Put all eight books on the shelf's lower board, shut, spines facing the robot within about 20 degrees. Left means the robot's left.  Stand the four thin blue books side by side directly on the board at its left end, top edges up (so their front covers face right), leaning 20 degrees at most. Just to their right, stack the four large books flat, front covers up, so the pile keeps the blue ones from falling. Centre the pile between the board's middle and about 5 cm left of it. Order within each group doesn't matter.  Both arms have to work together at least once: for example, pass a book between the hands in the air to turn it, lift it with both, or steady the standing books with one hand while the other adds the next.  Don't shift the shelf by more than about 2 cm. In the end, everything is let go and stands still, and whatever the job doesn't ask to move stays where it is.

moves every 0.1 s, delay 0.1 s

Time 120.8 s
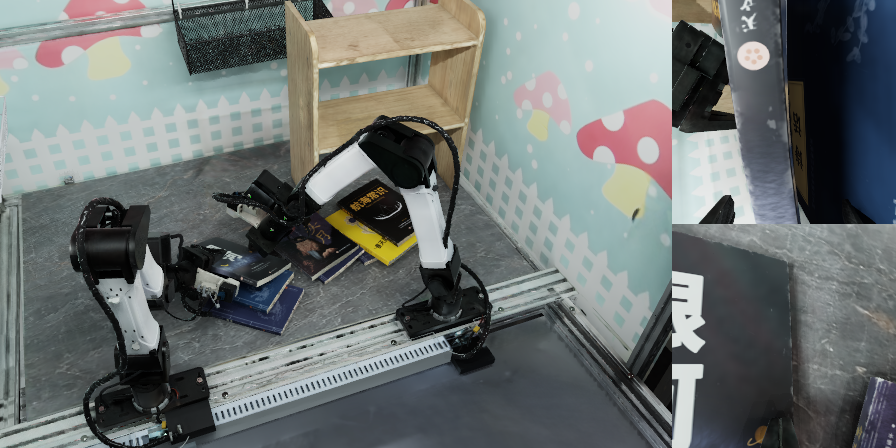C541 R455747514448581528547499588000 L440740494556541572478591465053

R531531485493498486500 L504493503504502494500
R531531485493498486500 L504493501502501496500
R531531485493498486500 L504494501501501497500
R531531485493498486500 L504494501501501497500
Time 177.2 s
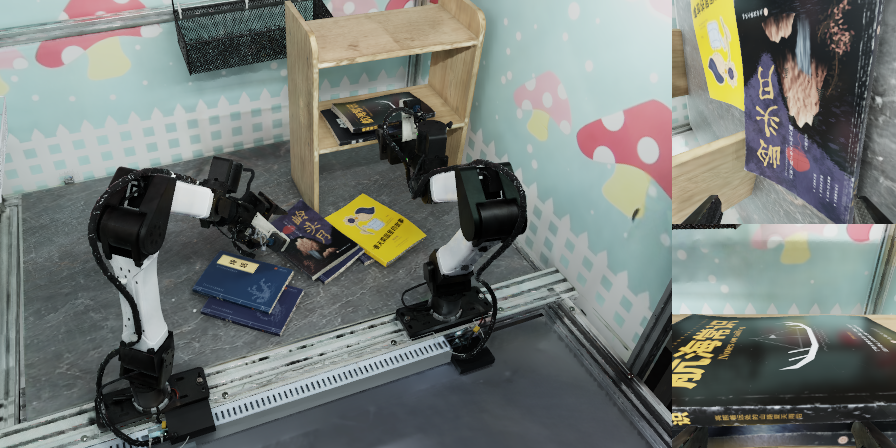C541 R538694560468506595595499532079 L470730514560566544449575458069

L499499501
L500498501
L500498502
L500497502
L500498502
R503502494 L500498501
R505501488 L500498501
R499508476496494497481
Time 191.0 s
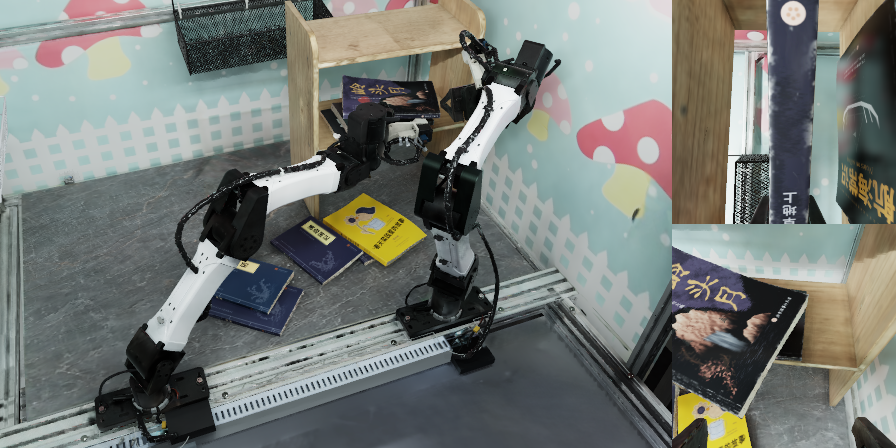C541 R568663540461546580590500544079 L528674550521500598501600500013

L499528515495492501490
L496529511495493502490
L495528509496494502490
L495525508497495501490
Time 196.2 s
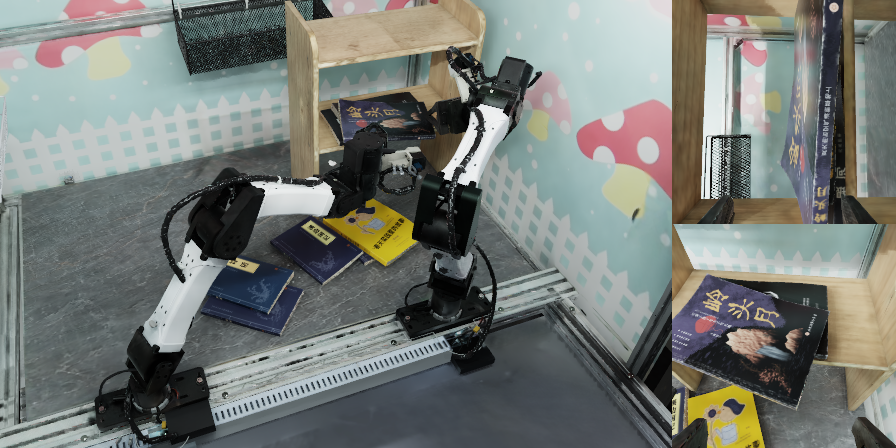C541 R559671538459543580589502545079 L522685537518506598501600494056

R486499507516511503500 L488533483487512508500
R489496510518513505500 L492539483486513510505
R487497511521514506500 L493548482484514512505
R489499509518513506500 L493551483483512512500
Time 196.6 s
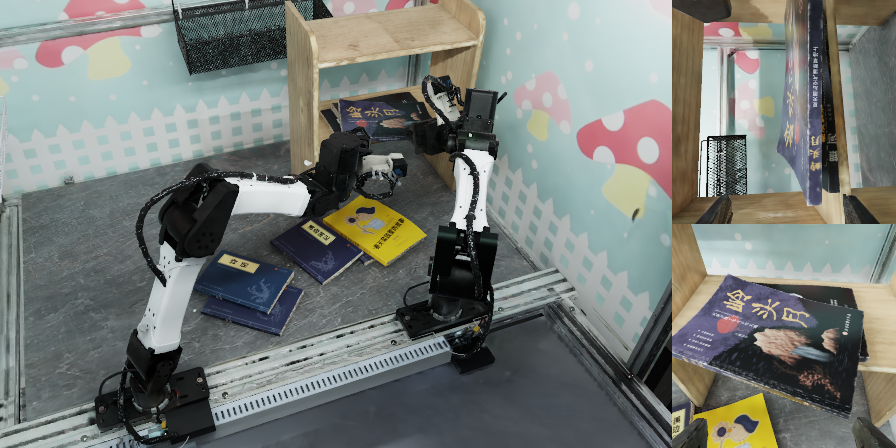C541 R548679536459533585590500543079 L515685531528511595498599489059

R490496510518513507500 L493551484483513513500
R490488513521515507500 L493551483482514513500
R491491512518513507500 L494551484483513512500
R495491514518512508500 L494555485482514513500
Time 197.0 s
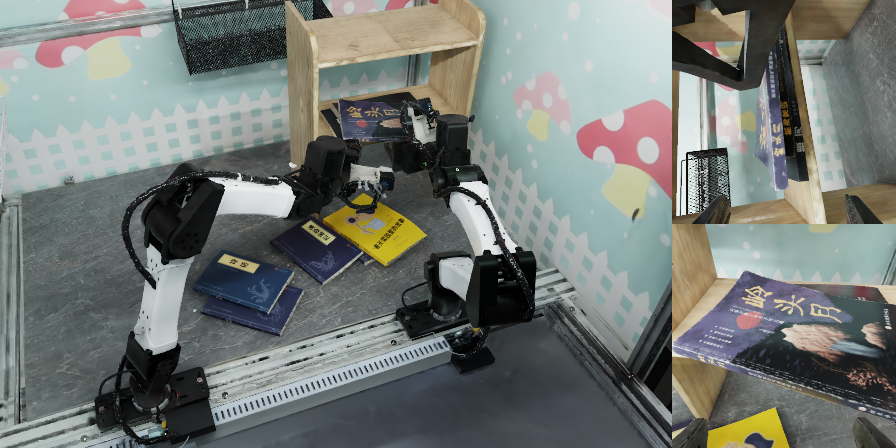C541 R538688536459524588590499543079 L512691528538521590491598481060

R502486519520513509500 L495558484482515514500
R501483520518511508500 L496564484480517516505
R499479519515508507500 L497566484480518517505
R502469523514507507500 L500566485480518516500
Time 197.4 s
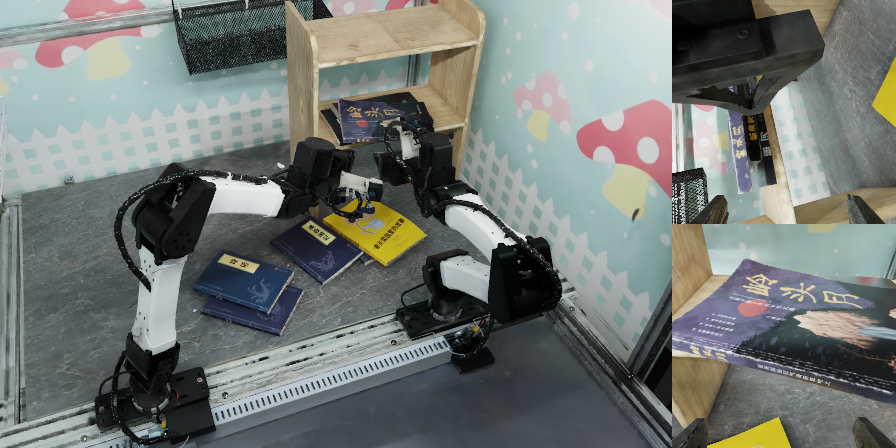C541 R535695540463518591593498538079 L510697526547531583483595474064

R502468524513506506500 L501568485479518516500
R502470524511505506500 L504571486479517516500
R501469523511504506500 L506573488479517516500
R502464523512504506500 L508573492480516515500
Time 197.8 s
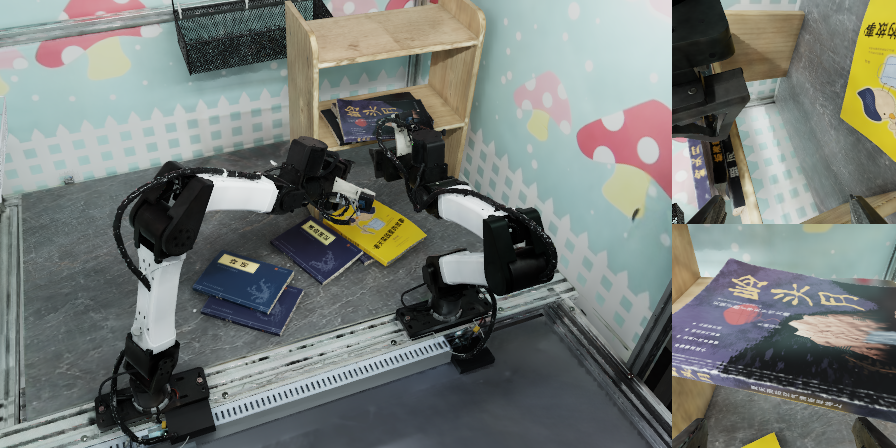C541 R533698546465518592593498536079 L510705525555542572472591469065

R502458523514503506500 L508571493480515515500
R501456517514503506500 L505560492483511513500
R500456517514502506500 L505556491484510512500
R500455517514502506500 L504554490484509511500
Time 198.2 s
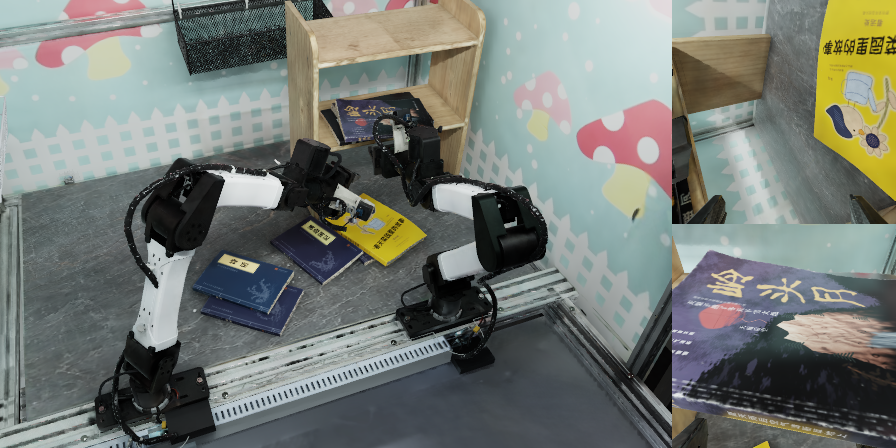C541 R533699551467519592594498534079 L512713526560550562463586466065

R500456518514502506500 L503554491485508511500
R500455516514501506500 L500554491485507511505
R499456515514501506500 L499552490485506510505
R499456515514501506500 L500549491486505510500
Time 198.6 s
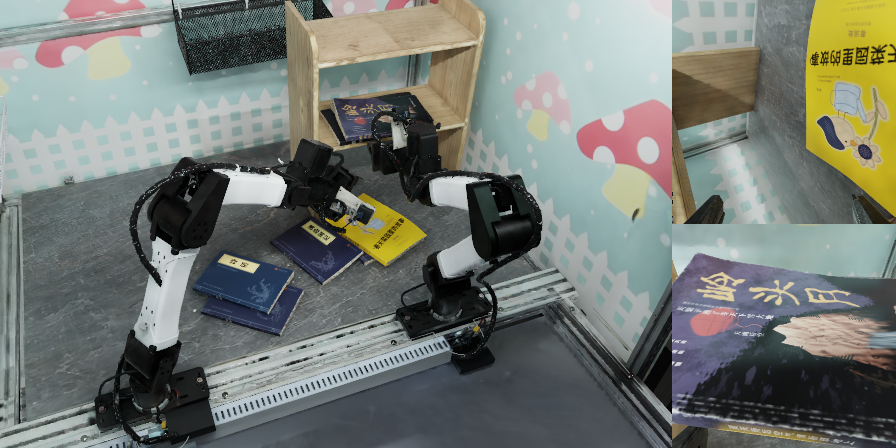C541 R533699555467519592594498534079 L514717527562554557459584465068

R499456515514501506500 L500548491486505509500
R500456512514501506500 L499547490486504509500
R501456510514502506500 L498547490486504509500
R501456508514502506500 L498547490486504509500
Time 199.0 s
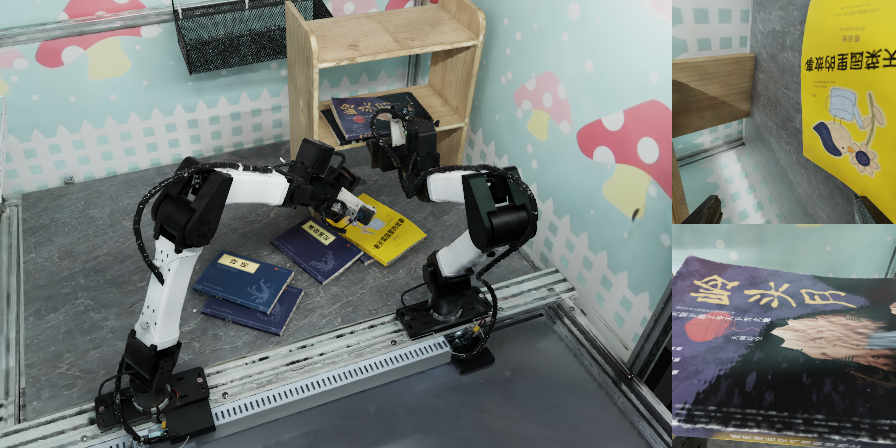C541 R532699557467519592594499534079 L515718527563555555457583465069

R501456507513502505500 L497546490487504509500
R501457507513502505500 L497545490487503509500
R501457507513502505500 L496544489487503509500
R502462506512502505500 L496544489487503509500
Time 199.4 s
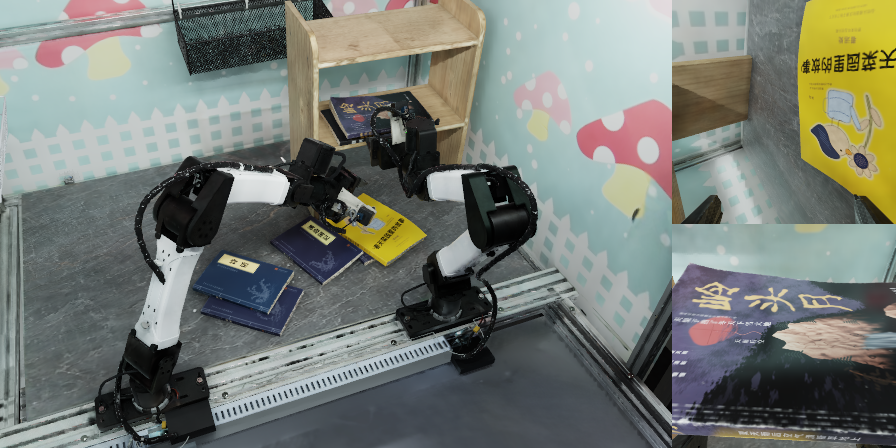C541 R532697558467517593594499534079 L515719527563556554456583465069

R502471504510501504500 L496543489488503509500
R502481502507501503500 L496544489488502508500
R503490501504501501500 L495540489488502508500
R502496500 L495529490491501506500
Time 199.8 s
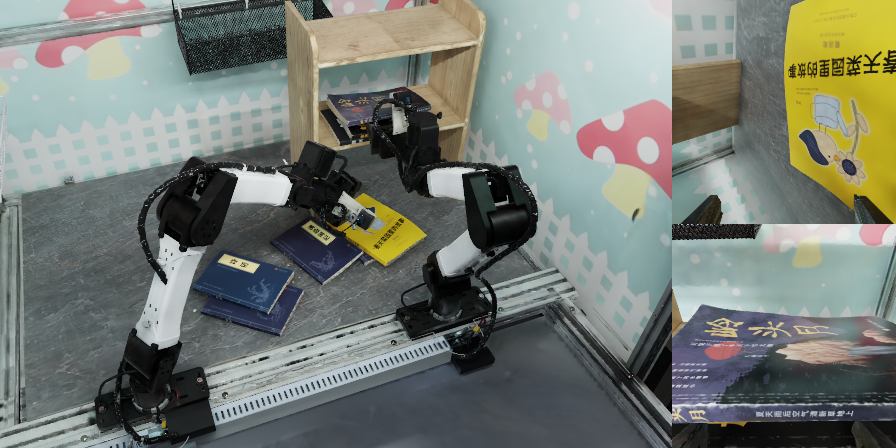C541 R532689559467507594594499533079 L515724527562560550453580462069

R502499500 L496516492494501504500
L497505496497500502500
L499502498
hold
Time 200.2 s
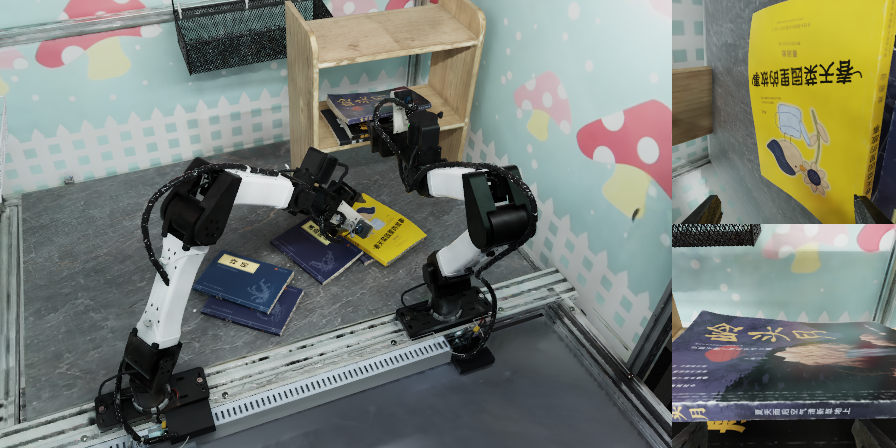C541 R532688559467506594594499533079 L514730525560566546450575457069

hold
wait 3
R500505498
R501508497
R504510490
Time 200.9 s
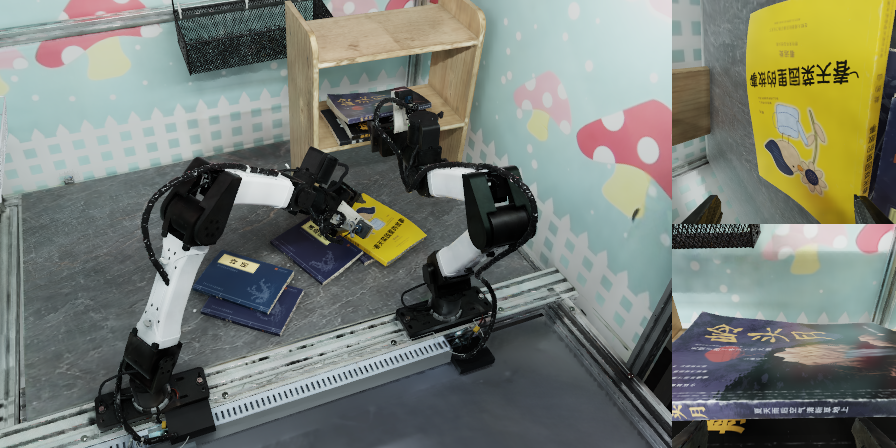C541 R532688559467505594594499533079 L514730524559566545449575457069

R506513483
R510523476492497495484
R512535473483495490484
R512552475474492486475
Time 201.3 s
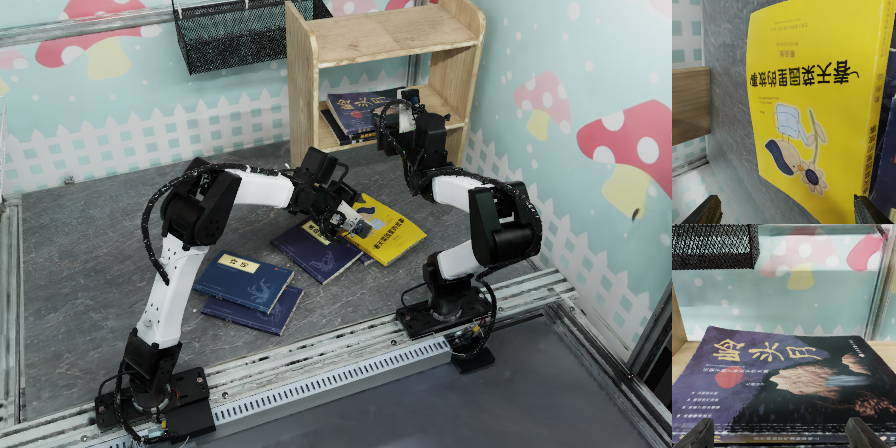C541 R536683554468500595595498532068 L514730524559566545449575457069

R507563477468489483483
R504564479466487482476
R502563478465486483483
R502561475466485484475
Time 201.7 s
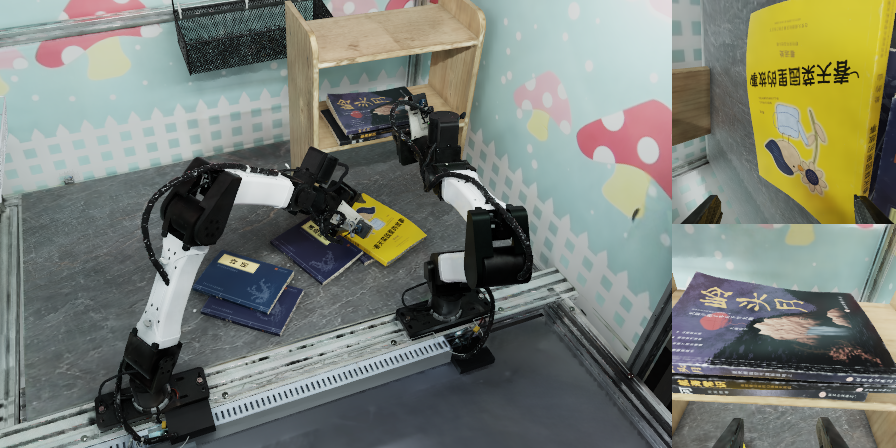C541 R542690550467522592593492536036 L514730524559566545449575457069

R503561473466485485483
R505561471466484485476
R505558468466484486484
R505555466466484487500 L500501500
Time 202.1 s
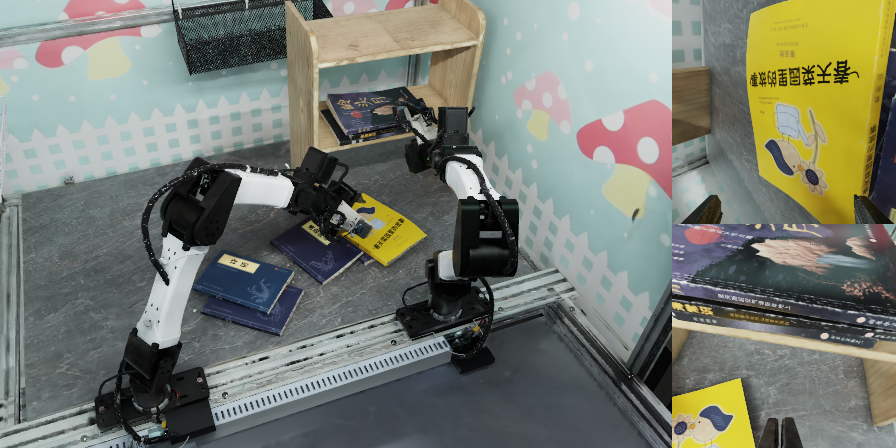C541 R547700546466548581588488545001 L514730524559566545449575457069

R505553464467483488500 L500502500
R504552464467483489500 L500505500499499501500
R503552464467483490500 L500508500499499502500
R498553468467483490500 L499512500498499503494
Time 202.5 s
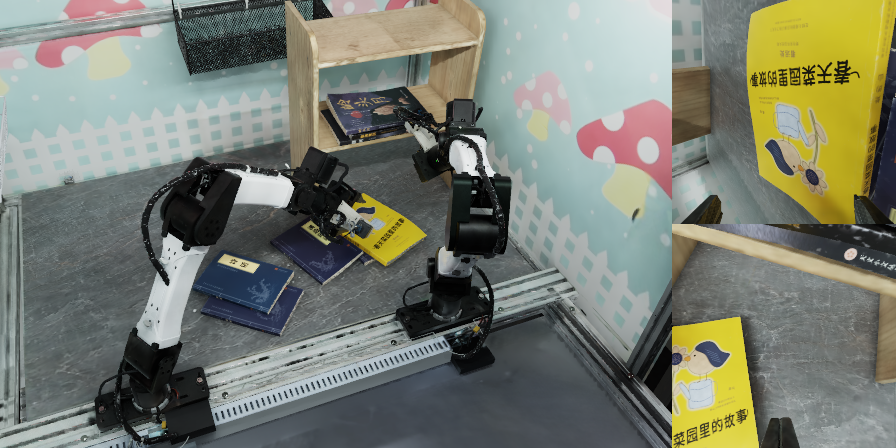C541 R552709543467570563582487556000 L514730525559566546449575457069

R495552471468484491500 L498514500498499504494
R495543474474488493500 L497512500498499504500
R493537476480492496500 L497511499498499504500
R492532479486495499500 L497510499498499504500
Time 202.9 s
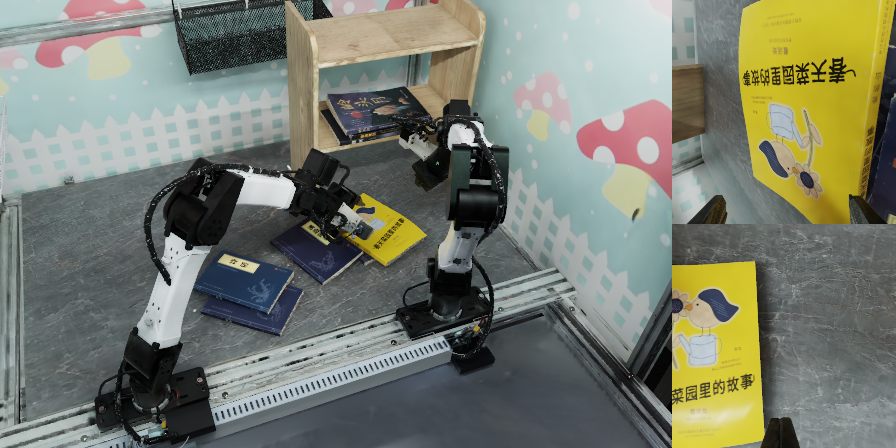C541 R552720541469584545574492566000 L514732525558568546449574456064

R491533481487496500500 L497511498497499504500
R491535482488497501500 L497511497497499504500
R492536480487497501500 L497511496497500503500
R492534479487498501500 L497510496498500503500
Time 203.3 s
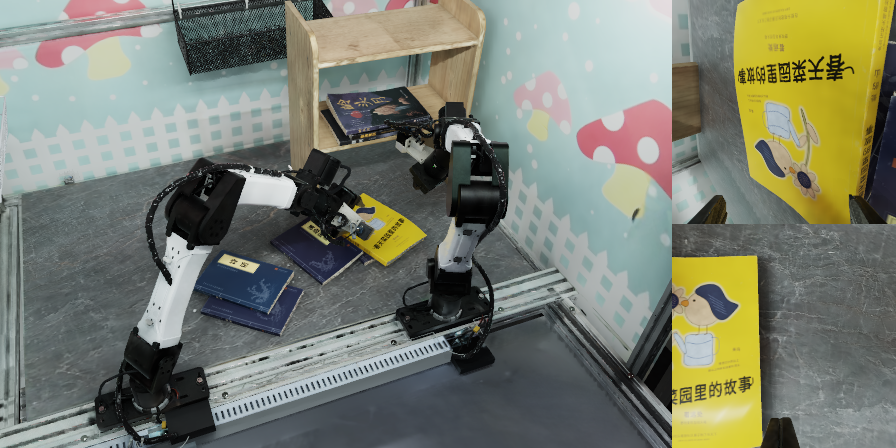C541 R551723542470585544573491568000 L514733526557569546448573455064

R492532480487498501500 L498510497498500503500
R492533479487498502500 L498510497498500503500
R493534478486499502500 L498510497498500503500
R493533477486499502500 L497509497498500503500
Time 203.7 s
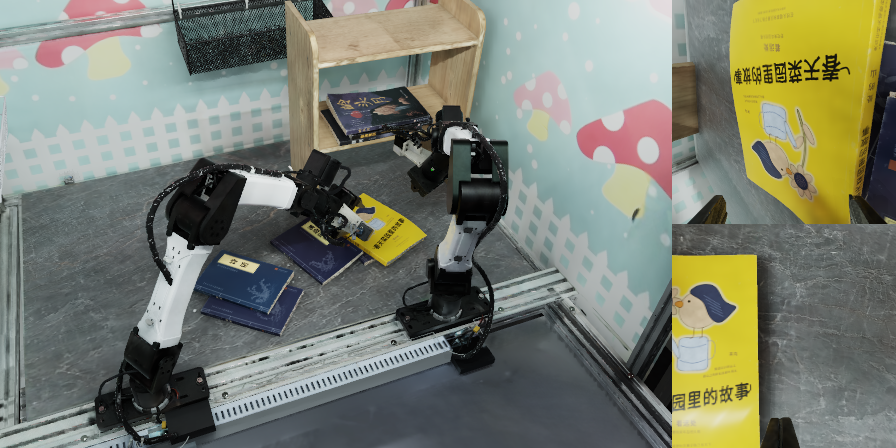C541 R551725543470585544572490569000 L514734526556569545448572455064

R493529477486499502500 L498507497498500503500
R494527476487499502500 L498506497
R494526475486499502500 L499504497
R494526474486499502500 L499503498
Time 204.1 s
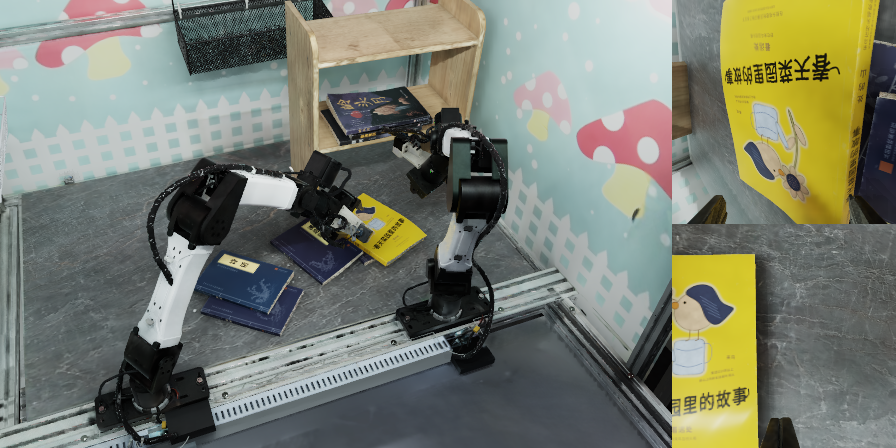C541 R550727544470585544572490569000 L513735525555571544447571453064

R494526474486499502500 L500501498
R495522477487499502500 L500501499
R496514482490499501500
R497506489494499501500
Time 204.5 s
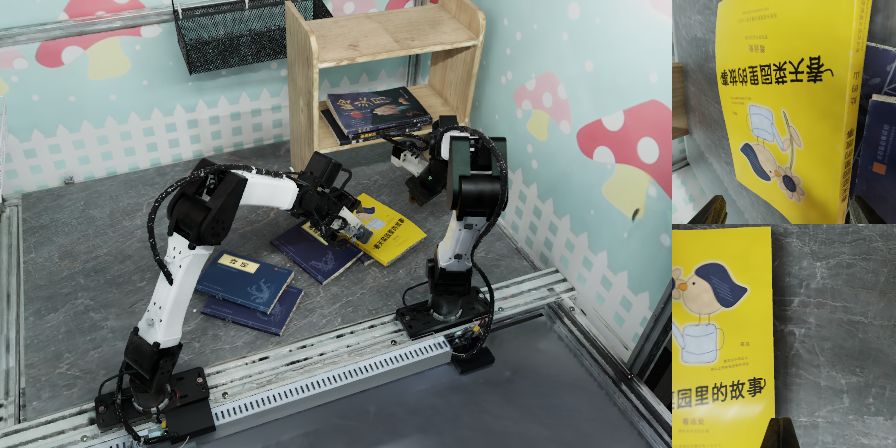C541 R550732539469588537572496569000 L513736525554571544446570453064

R498503493497499501500
R499501496
hold
hold
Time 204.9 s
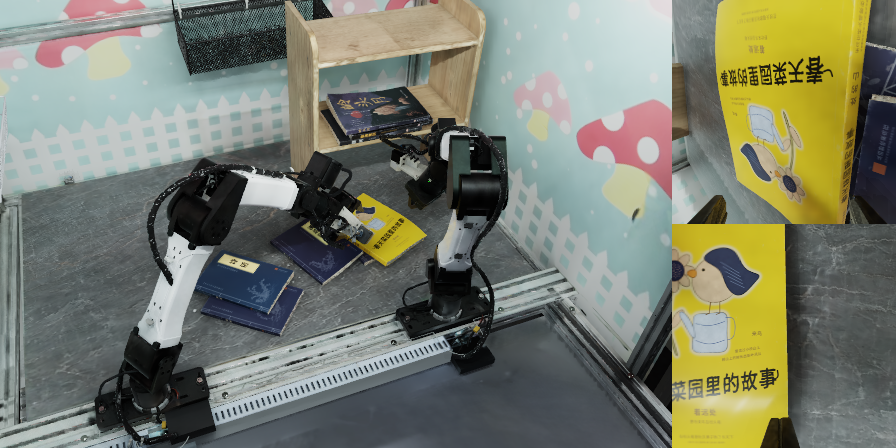C541 R549733537469589533572499570000 L513736525554571544446570453064

hold
hold
hold
hold
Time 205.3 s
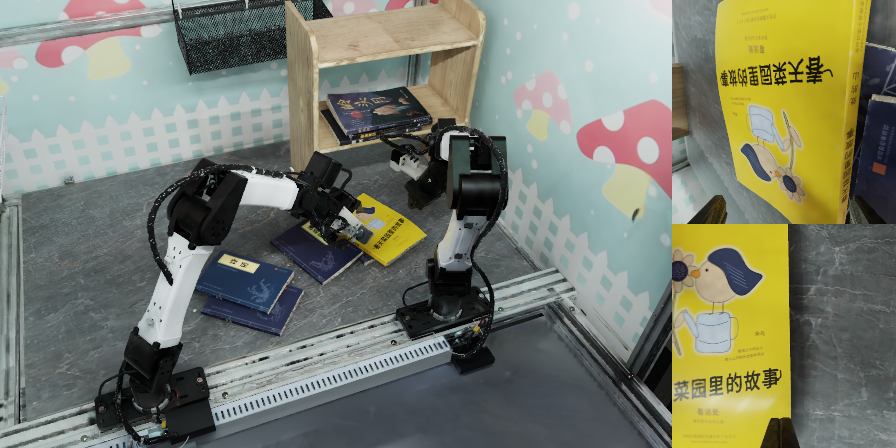C541 R549733537468589532571500570000 L513736525554571544446570453064

hold
R497511503 L500502500
R494522505 L500505500
R493529507 L500508501500500500495
R493528511 L500511501500500500495
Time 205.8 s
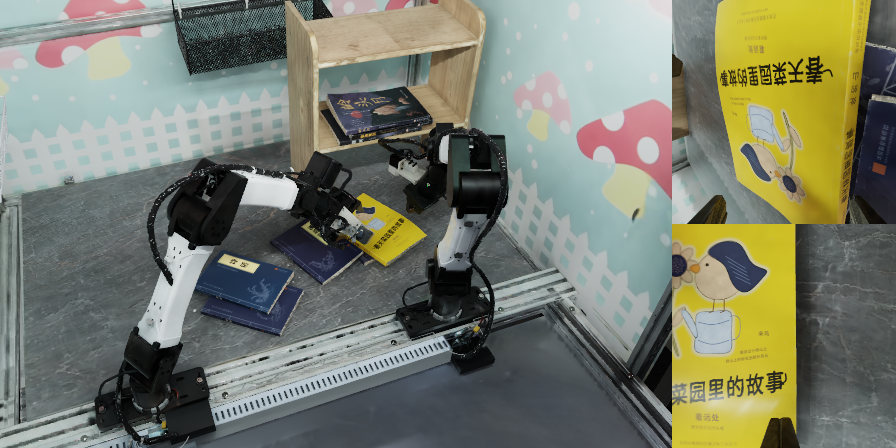C541 R548738536467590530570502571000 L513736525554572544446570453063

R499523512504502500500 L501513501
R503520510505502500500 L500512500
R504512509505502499500 L500510500
R503509507504502499500 L500508500
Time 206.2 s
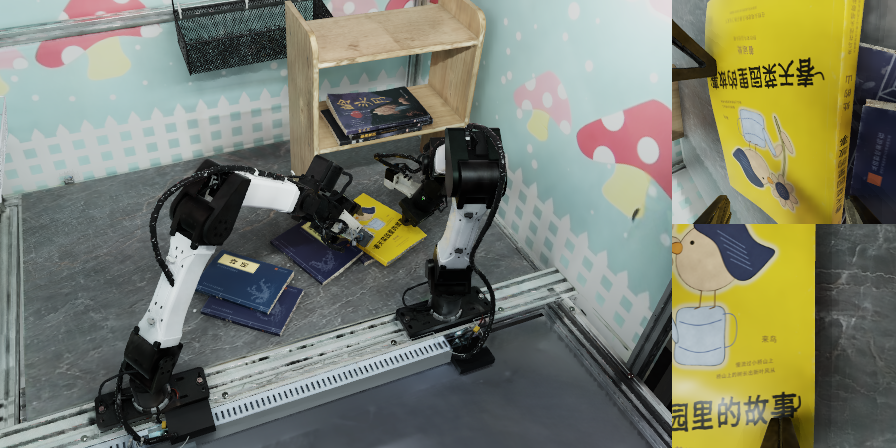C541 R546746536467590529570503572000 L514739525554572544446570453059

R504509504504502499500 L500507500
R505512498 L500506500
R507514494 L500506500
R507515491498502498500 L499506499
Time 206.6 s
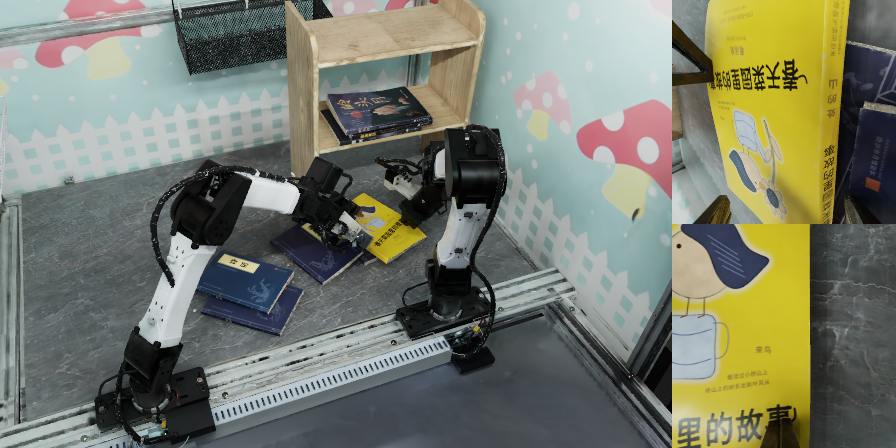C541 R546747538466587535570499572000 L514740525554572544446570453059

R507516488497502498500 L499505499
R507517485495501497500 L499505499
R508519483495501497500 L499504499
R508521481493501496500 L499503499
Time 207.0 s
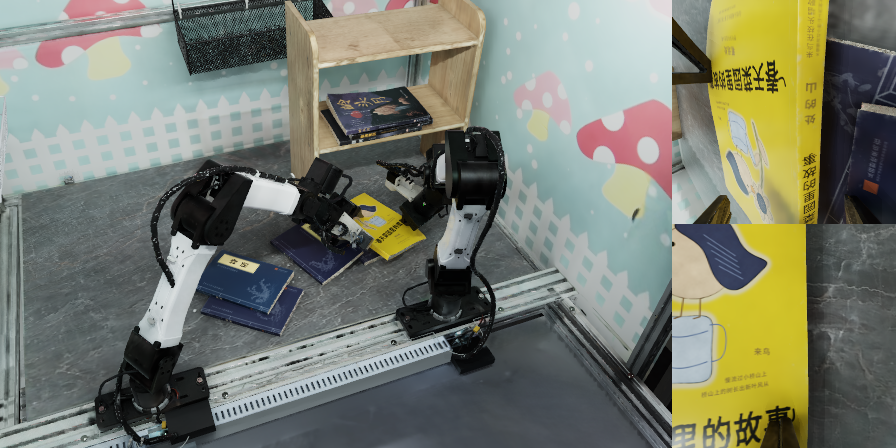C541 R546748538464585538570498571000 L514740525554572544446570453059

R508521481493501496500
R508520481492502495500
R508520480491502495500
R508520480490502495500
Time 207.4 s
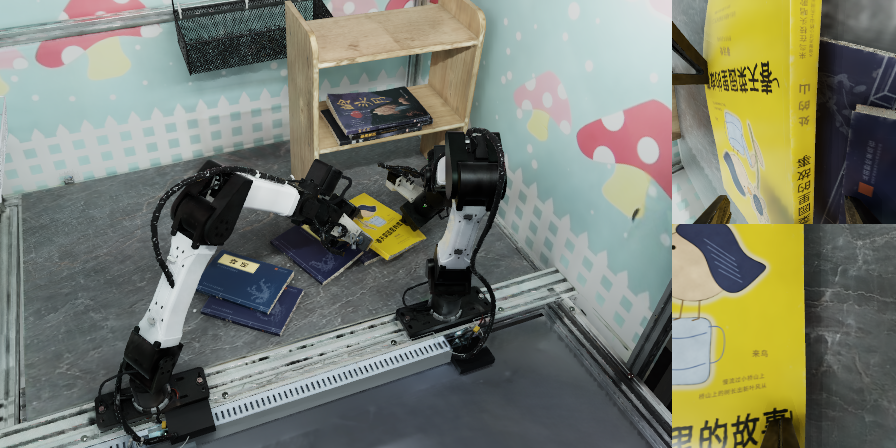C541 R546748539463584541570496571000 L514741525555571544446570453059

R508520480490502495500
R508520480490502495500
R508520480490502495500
R508520480490502495500
R508520480490502495500 L497500500504501493500
R508520480490502495500 L495499499507503487500
R508520480490502495500 L496495499510505482500
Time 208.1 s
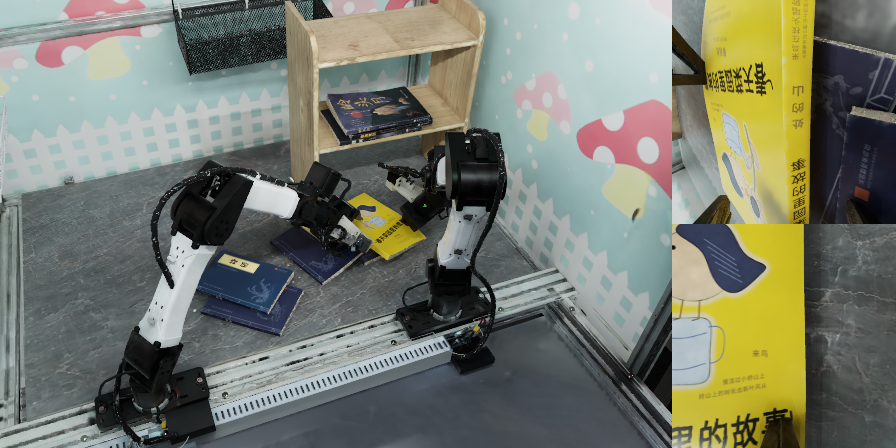C541 R546748539463584541570496571000 L513742525556569545447572455059

R508520480490502495500 L497493500509506480500
R508520480490502495500 L503494504507504484500
R508520480490502495500 L509495508505502487500
R508520480490502495500 L516496512506501487495
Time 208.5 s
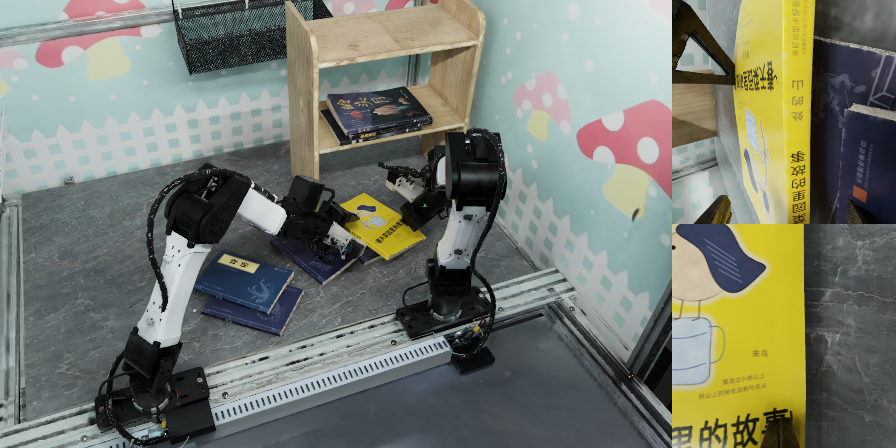C541 R546748539463584541570496571000 L513741525569554549459584466059

R508520480490502495500 L520496514508500484495
R508520480490502495500 L522495515506500487493
R508520480490502495500 L522492516504501491500
R508520480490502495500 L518493512501501495488
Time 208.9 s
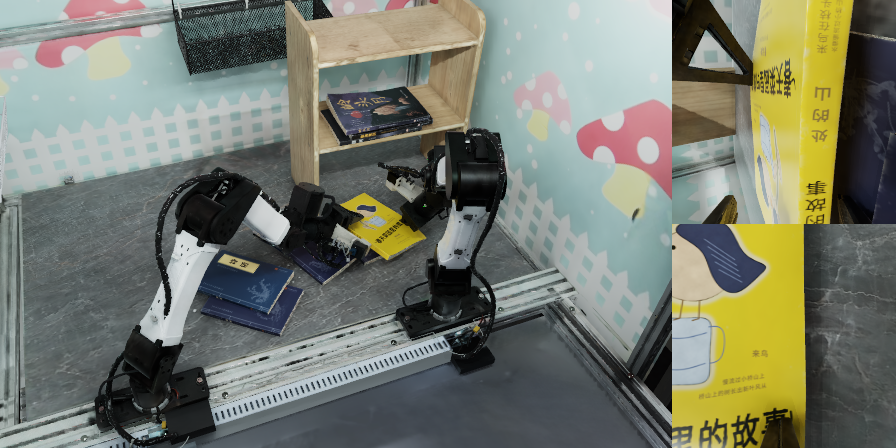C541 R546748539463584541570496571000 L517743529573543553468590472051

R508520480490502495500 L513492507500501496490
R507516484490502495500 L507492502502501494481
R506512488490502495500 L504490501504500491486
R505508490490502495500 L503488501507500488480
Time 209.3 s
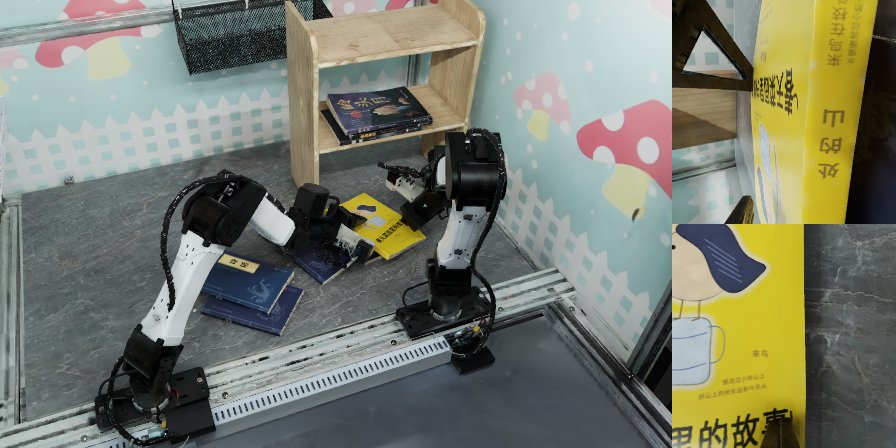C541 R546748539463584541570496571000 L519745530574542553469591472031

R506503491490502495500 L503484501509500486487
R505497495491502495500 L503485501507500489479
R503490500493502496500 L502489500503500492484
R507478500492502494500 L500494500499500495488
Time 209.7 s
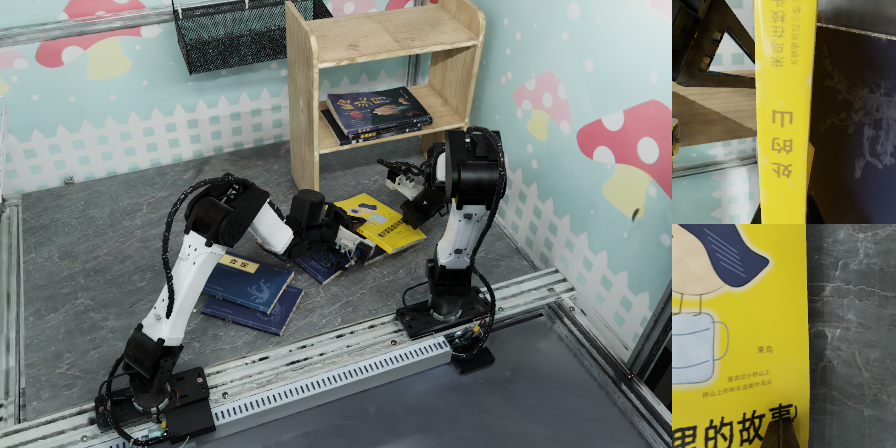C541 R547747538465586536570499571000 L520742531577530556477595480013

R512466501492502492500 L500493500500500495488
R515462501492502490500 L501492500500500494488
R516461494492502490500 L501490500500500494490
R516465487491501490500 L501488500501500494490
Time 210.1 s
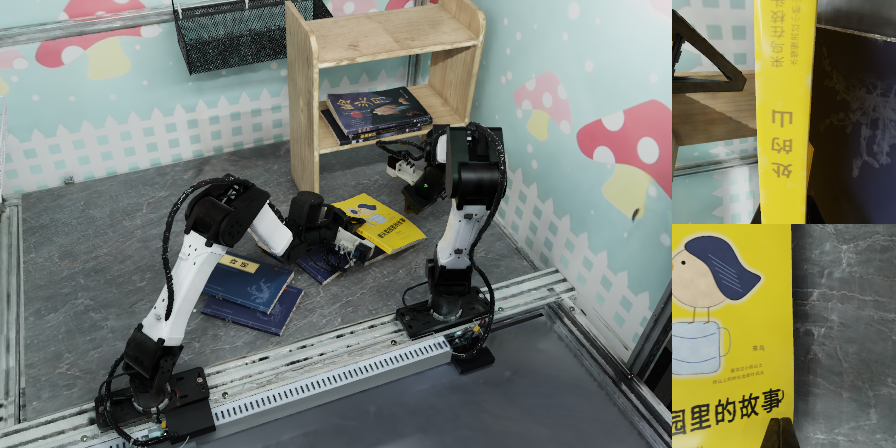C541 R548738539469590530571501571000 L520742530577529557478596481013

R515469485491501490500 L500487500501500494490
R513472487493501491500 L500486500501500494490
R511479489495500492500 L501485501501500494490
R510486492497500493500 L501481501501501494490
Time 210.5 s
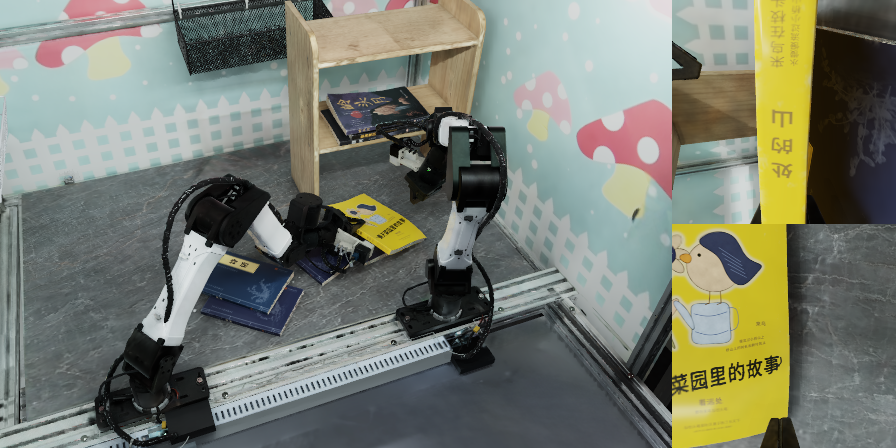C541 R550729536474594523571502570000 L519742530577528557479596481013

R508490496499500494500 L500477500502501494490
R507492499500500495500 L500475499502501494490
R506491503502500496500 L500472498502501494490
R506490504503500496500 L500470498502501494490
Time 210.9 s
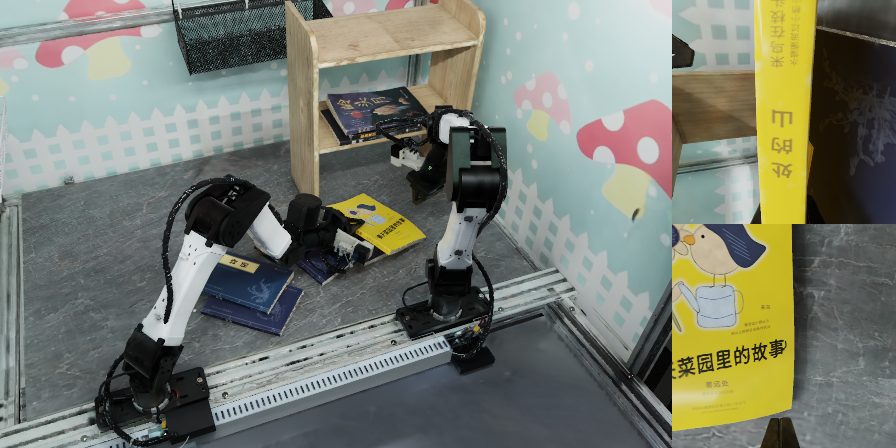C541 R551728534476595520571503570000 L519742529578527557480596482013

R505490505503500496500 L501466499502501494490
R505492505503500497500 L501464499503501494490
R503495502 L502464500503501494490
L502465501503501494490
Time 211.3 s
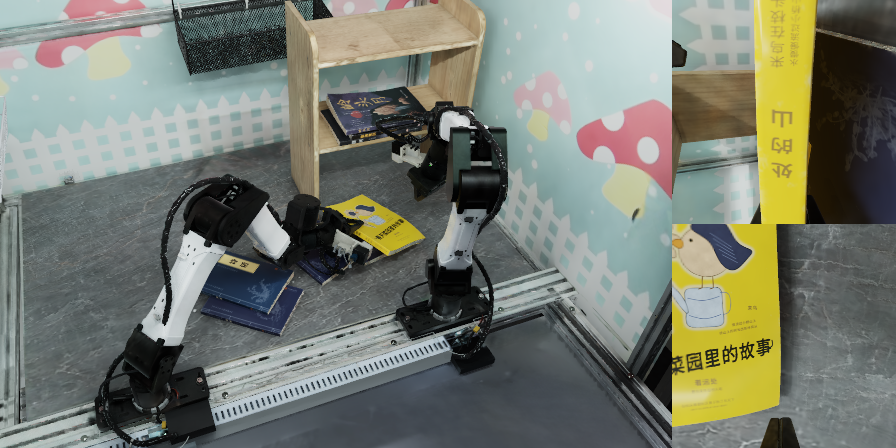C541 R552726535478595522571500570000 L518742528578527557480596481013

L503465502504501494490
L503465502504501494490
L503465502504501494490
L503466502504501494490
